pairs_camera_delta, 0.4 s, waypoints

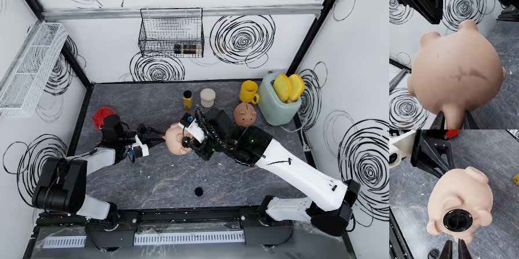R -4 41 699, -58 4 82, 53 -74 41, 8. L -122 30 794, 100 -3 2, 2 89 45, 21. Camera 915, 0 -51 -86

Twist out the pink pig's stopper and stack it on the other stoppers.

R: position x=-3 y=+1 z=+9 rotation rx=-0.7 ry=-0.1 rz=+1.2 grip=-1 | L: rotation rx=-0.1 ry=+0.0 rz=+0.0 grip=-21
